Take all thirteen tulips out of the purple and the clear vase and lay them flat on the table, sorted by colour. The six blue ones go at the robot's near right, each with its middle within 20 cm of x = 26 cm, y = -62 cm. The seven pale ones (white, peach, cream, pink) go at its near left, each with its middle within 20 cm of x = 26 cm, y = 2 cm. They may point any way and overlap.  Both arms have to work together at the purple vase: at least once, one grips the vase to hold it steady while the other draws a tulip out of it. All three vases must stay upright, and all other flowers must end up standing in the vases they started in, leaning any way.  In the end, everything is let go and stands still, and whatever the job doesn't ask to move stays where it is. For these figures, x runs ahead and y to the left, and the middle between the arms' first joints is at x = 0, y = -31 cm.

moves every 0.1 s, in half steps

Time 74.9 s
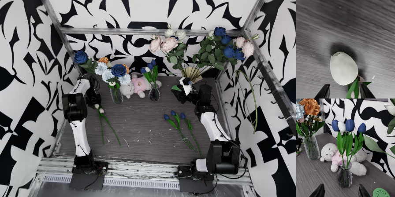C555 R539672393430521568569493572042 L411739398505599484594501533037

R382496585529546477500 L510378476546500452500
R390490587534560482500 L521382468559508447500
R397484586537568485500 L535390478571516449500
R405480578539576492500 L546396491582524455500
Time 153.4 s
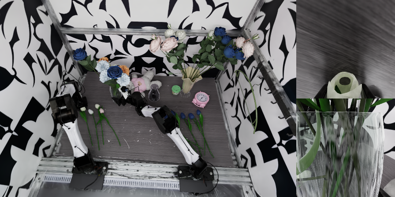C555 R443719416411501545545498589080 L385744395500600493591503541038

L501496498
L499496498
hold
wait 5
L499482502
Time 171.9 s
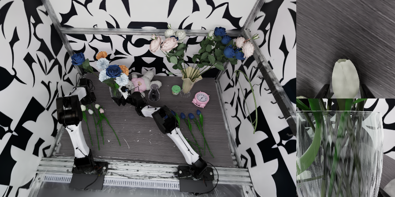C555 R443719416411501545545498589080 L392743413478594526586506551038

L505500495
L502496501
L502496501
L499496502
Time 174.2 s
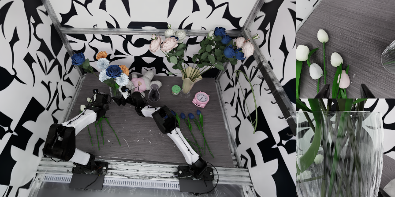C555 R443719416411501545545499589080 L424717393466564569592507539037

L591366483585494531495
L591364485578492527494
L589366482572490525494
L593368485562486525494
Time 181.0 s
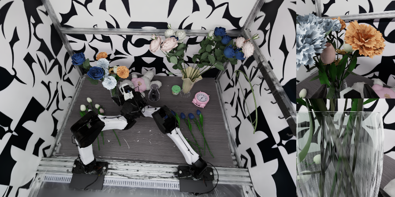C555 R443719416411501545545498589080 L464674397451487586587498549046

L507484512507502506500
L515500512502504507500
L517504513500506506500
L517504515500506506500
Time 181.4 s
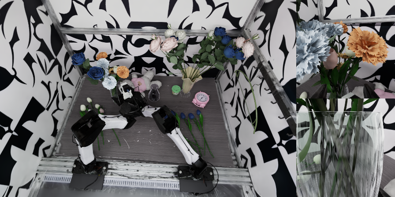C555 R443719416411501545545498589080 L464672398451485586587498549046

L513502512501504504500
L510502509
L505502505
hold
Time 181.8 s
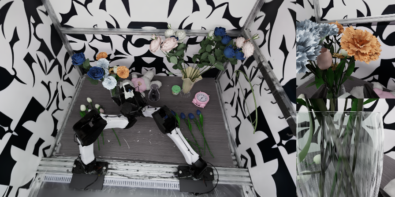C555 R443719416411501545545498589080 L466673399453484587588500548046

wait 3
L491498502
L484496506
L470494513
L454494519
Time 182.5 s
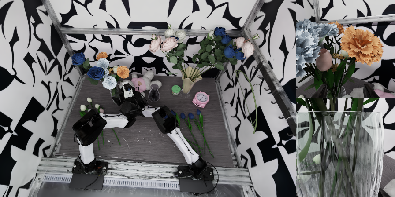C555 R443719416411501545545498589080 L464673401453483587588500548046

L448492515
L448490509
L458492501
L463496499
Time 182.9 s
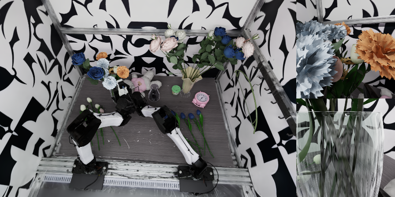C555 R443719416411501545545498589080 L456672403452483586587500549046

L468498498
L470496496
L470494504
L467492514
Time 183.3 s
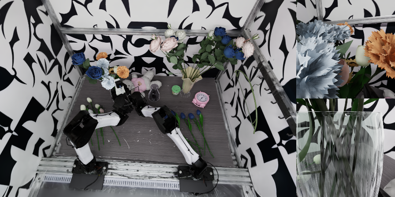C555 R443719416411501545545498589080 L453672404453483587588500548046

L464492526
L464490534
L471484532
L479482525
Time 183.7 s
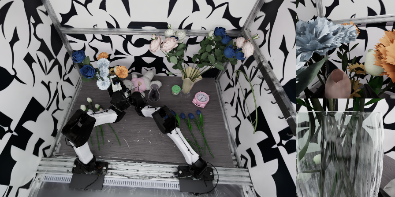C555 R443719416411501545545498589080 L447671410453484587588501548046

L488490513
L495494505
L496496501
L496494499
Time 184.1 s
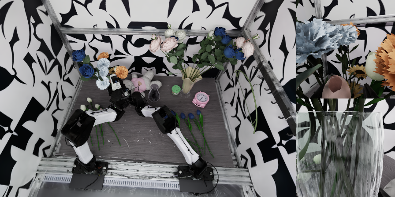C555 R443719416411501545545498589080 L447671411454484587588501547046

L494494498
L494494498
L494494498
L494492498
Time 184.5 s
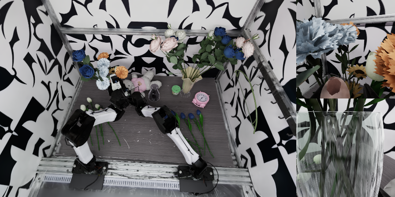C555 R443719416411501545545498589080 L447671412454484587588500547046

L495492497
L495494497
L495494497
L495494497
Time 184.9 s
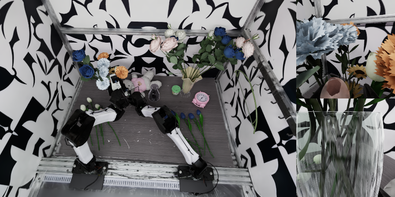C555 R443719416411501545545498589080 L447671412454484587588500547046

L495494497
L497496497
hold
hold
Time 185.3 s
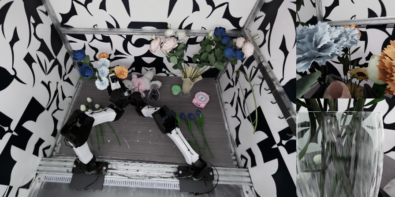C555 R443719416411501545545498589080 L446670411453484587588499547046

hold
hold
L500502500498500499495
L500502500500500500495
L500502500500500500494
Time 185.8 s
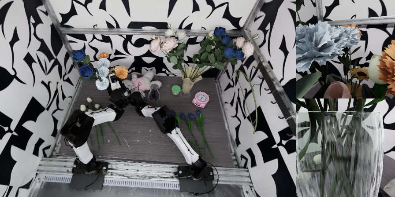C555 R443719416411501545545498589080 L446670411453484587588499548041

L502502501500500500494
L502502501500500500494
L502500501500502500494
L502500501500502500494
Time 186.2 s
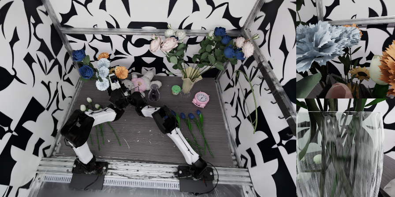C555 R443719416411501545545498589080 L446670411453484587588499548032

L502500501500502500494
L502500501500502500494
L502502501500502500494
L502500501500502500494
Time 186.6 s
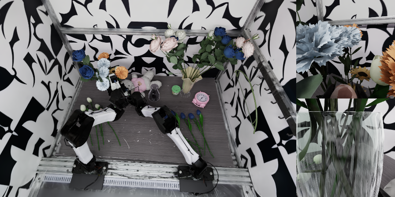C555 R443719416411501545545498589080 L446670411453484587588499548023

L502500501500502500494
L502500501499502502494
L502502501499500502495
L502502501500500500495
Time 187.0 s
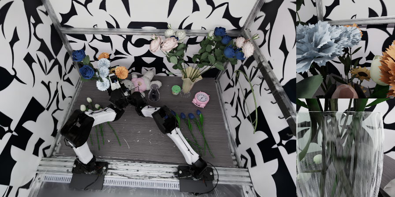C555 R443719416411501545545498589080 L446670411453484587588499548021

L506496493505508503507
L509490488509514506500
L521482475519528515500
L532472465527538524500
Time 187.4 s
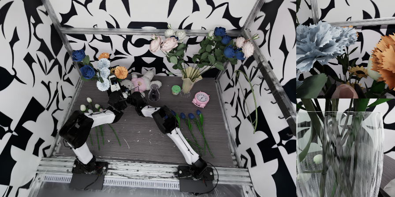C555 R443719416411501545545498589080 L447670410459482589591500542021

L542466459531542531500
L551462456534546536500
R503502505495502503490 L556456459528546536500
R504502507493504502490 L562452461523546537500
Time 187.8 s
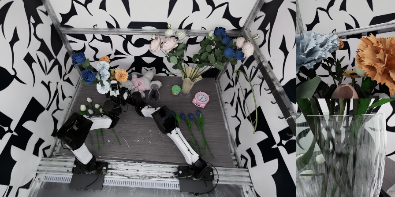C555 R442719415410500543543495590080 L452669405484468593597513521021

R504504507493504502490 L554452469518536527500
R502504507493506502490 L544458474515528521500
R503504505493504502490 L532452480509518513500
R501504502 L527448482504512507500
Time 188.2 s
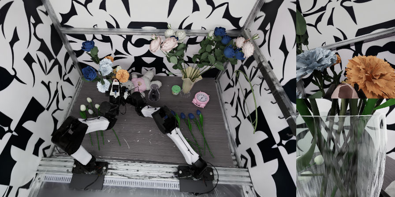C555 R443719416411500545545499589080 L457662402498461592597521511021

L524428481503506505500
L525410482
L522418487
L517434490
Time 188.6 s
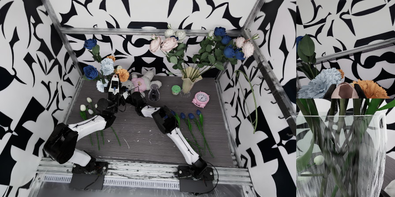C555 R443719416411500545545500589080 L459648398502458591597522508021

R499504498 L513468497
L512492503
R499504498 L507502504
L505500503
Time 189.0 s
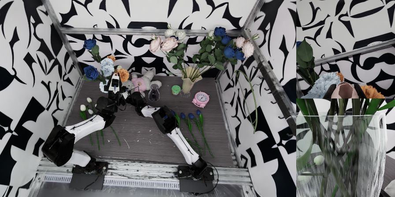C555 R443719416411500545545500589080 L460646397503460591597523507021

L503496503
L501494502
L501496502
hold
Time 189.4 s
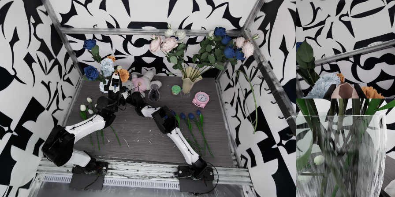C555 R443719416411500545545500589080 L460645397502460592597523508021

hold
hold
L503502503
L503502503
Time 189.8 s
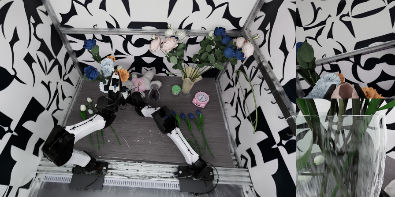C555 R443719416411500545545500589080 L460645398501460592597523509021

L501504502
L502504501
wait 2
L503486497
L504472493
L507438487
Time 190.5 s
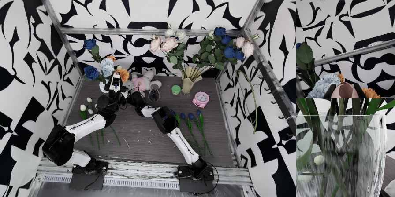C555 R443719416411500545545500589080 L461644398502461592597524509021

L508412479
L510394463
L510392453
R499504498 L520414441
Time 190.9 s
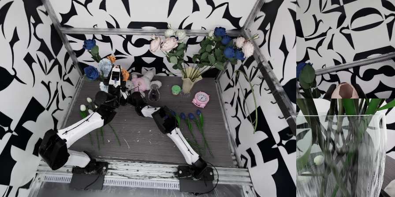C555 R443719416411500545545500589080 L465627393502457590597521507021

R499504498 L525436436493498502500
L523470429486498505500
L509488428481496503500
L466538427468496498500
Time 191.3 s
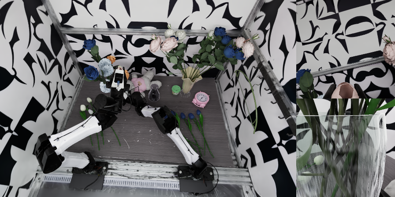C555 R443719416411500545545500589080 L472621382506460591598521503021

L434580429454498492500
L399624444449498482500
L388650460447500474500
L385664482449494468500
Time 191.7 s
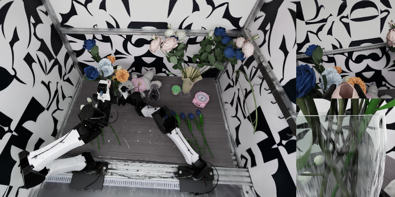C555 R443719416411500545545500589080 L456632370504479598600509498021

L381668498450488462500
L379660505451480458500
L379654505453476452500
L381646506453470452500
